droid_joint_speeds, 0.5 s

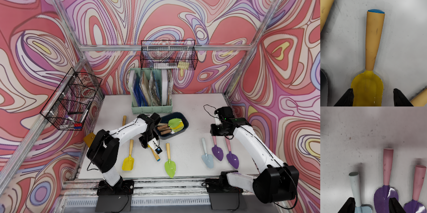R joints 6 70 57 -56 4 6, 270 -292 150, 36 -3 -93, -3 -100 2, 40. L joints -37 98 70 -64 5 107, 224 115 82, -8 -5 -100, -59 81 0, 48. Camera -127 55 880, 64 -1 -77, -2 -100 0

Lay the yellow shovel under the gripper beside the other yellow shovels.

[-0.01, -0.01, 0.00, 0.00, 0.00, -0.02, 0.59, -0.01, 0.01, 0.01, 0.00, 0.00, 0.01, 0.50]
